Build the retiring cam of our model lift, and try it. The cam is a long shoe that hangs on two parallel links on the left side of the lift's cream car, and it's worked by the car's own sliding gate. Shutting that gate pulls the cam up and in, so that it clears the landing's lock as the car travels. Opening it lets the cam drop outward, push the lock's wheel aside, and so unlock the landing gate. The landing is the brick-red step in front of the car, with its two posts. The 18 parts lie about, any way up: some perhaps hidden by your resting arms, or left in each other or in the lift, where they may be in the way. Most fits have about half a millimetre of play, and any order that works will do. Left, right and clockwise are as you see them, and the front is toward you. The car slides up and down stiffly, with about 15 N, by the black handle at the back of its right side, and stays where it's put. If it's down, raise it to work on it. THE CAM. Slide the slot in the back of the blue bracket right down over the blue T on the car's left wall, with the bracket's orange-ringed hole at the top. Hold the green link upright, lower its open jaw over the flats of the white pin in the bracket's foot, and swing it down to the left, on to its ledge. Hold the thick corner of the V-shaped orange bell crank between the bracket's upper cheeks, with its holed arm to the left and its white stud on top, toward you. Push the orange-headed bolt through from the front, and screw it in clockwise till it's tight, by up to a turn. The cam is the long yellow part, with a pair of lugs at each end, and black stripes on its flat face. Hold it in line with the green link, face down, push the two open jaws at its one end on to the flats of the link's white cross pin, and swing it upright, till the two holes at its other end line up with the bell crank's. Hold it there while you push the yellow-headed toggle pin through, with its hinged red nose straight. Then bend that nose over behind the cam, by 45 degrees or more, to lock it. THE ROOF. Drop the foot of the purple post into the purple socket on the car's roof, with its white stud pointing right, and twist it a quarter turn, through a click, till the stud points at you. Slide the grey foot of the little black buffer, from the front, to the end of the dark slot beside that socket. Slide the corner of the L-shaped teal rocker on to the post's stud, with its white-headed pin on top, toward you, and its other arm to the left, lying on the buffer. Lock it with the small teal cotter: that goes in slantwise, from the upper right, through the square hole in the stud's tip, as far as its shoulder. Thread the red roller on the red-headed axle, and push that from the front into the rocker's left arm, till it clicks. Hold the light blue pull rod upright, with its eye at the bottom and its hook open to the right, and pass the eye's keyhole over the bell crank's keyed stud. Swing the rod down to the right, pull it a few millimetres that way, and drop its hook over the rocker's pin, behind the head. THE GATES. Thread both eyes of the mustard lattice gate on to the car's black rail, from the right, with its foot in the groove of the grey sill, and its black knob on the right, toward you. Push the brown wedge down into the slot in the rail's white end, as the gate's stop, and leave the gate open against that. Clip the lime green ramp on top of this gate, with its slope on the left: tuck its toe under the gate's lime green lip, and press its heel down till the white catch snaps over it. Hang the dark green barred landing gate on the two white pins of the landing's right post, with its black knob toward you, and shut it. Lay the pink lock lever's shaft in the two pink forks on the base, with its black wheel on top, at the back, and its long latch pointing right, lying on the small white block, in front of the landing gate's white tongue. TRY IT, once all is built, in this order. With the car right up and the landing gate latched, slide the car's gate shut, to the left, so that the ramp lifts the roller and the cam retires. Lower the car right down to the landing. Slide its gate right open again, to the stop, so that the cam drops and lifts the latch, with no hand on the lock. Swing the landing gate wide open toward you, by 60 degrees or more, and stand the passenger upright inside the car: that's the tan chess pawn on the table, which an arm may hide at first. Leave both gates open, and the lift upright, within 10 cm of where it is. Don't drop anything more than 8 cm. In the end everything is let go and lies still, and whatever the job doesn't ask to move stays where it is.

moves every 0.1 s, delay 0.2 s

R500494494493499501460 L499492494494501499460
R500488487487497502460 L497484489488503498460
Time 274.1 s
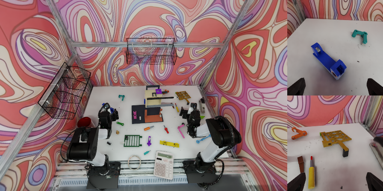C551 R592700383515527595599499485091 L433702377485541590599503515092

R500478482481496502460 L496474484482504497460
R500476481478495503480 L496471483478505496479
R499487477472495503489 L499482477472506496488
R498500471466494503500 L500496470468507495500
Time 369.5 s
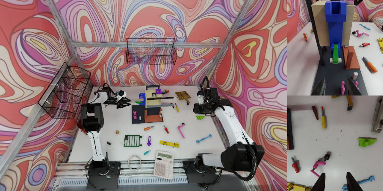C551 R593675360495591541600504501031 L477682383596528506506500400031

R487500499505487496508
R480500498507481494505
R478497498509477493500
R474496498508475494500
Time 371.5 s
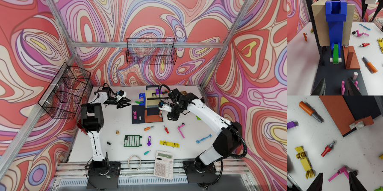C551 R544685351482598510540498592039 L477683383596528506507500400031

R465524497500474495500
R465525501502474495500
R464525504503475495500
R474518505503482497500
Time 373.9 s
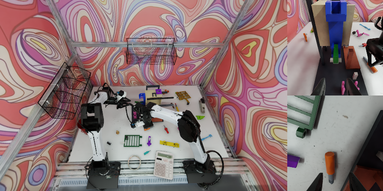C551 R505711348494600503465495594039 L477683383596528506507500400031

R505506495496499496500
R505506496497499496500
R503504497498499497500
R502501498
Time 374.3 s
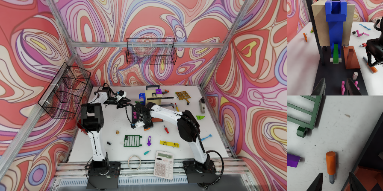C551 R506712347497600501465498594039 L477683383596528506507500400031

R501499499
hold
hold
hold
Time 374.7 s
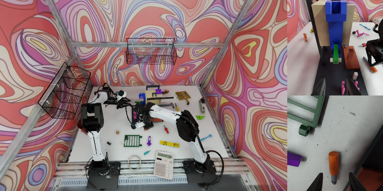C551 R507713346498600500464499593039 L477683383596528506507500400031

R500507499
R500513499
R500515499
R501518498499499500500
R500517499
R500518499
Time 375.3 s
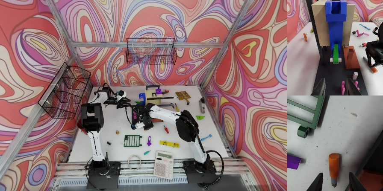C551 R507715346498600500464499593039 L477683383596528506507500400031

R501516498
R501516498
R501515498
R500516498
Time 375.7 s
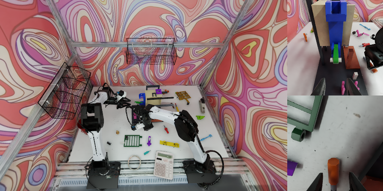C551 R507718346498600500463499593039 L477683383596528506507500400031

R501513498
R501511498
R501508498
R501507497
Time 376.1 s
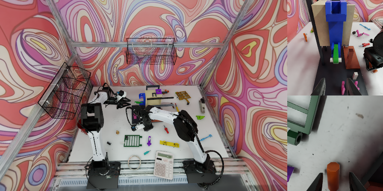C551 R506720346498600501463499593039 L477683383596528506507500400031

R502507497
R502507497
R502506497
R500504498
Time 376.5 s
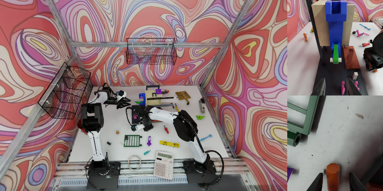C551 R507721346498600500463499593039 L477683383596528506507500400031

R499502499
hold
hold
hold
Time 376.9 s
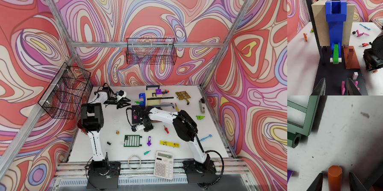C551 R507722346498600500463499593039 L477683383596528506507500400031

hold
R500499500500500500461
R500499500500500500461
R500499500500500500483
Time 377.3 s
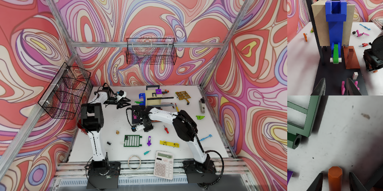C551 R507722346498600500463500593017 L477683383596528506507500400031

R500499500500500500484
R500499500500500500484
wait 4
R501489500
R502478500
R508471501500494501490
R513465502500488503490
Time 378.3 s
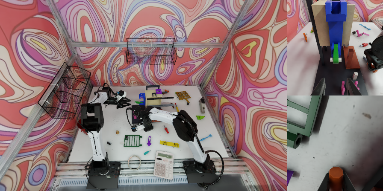C551 R507721345499600499463501593017 L477683383596528506507500400031

R520462500500482504490
R524457499501478505490
R526459496501475504490
R524462492501473503490
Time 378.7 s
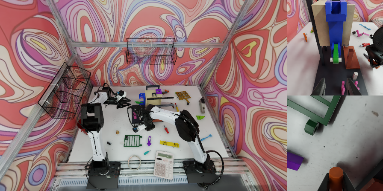C551 R510716344499600497452502588017 L477683383596528506507500400031

R521468490502472502490
R519471490502472501490
R515480493504472502490
R512488497505472502490
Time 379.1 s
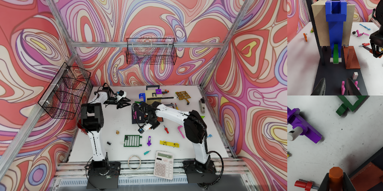C551 R516707342497600496429501571017 L477683383596528506507500400031

R505503498505472501490
R496513500506472501490
R492519501505475501490
R490522499504479500490
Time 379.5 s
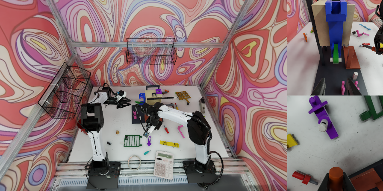C551 R518708340498600496413500550017 L477683383596528506507500400031

R491522499503483499490
R495522500503489498490
R499518502503493498490
R501515503503496499490
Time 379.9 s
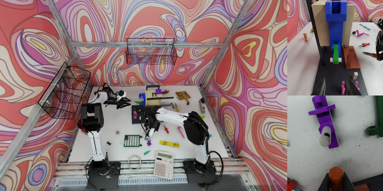C551 R515715339498600497406499533017 L477683383596528506507500400031

R501513503502498499490
R502510502
R502510502
R503510501
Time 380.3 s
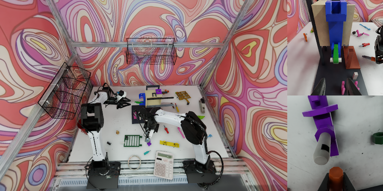C551 R515718339497600498405498531017 L477683383596528506507500400031

R503511501
R503511501
R503508501
R503505501
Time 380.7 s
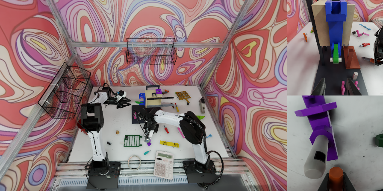C551 R514721339497600498405498531017 L477683383596528506507500400031

R503503501
R504503501
R504503500
R504503500
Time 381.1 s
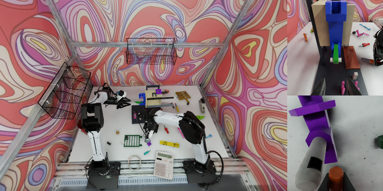C551 R514721339497600498405498530017 L477683383596528506507500400031

R504502500
R502501501
hold
hold
hold
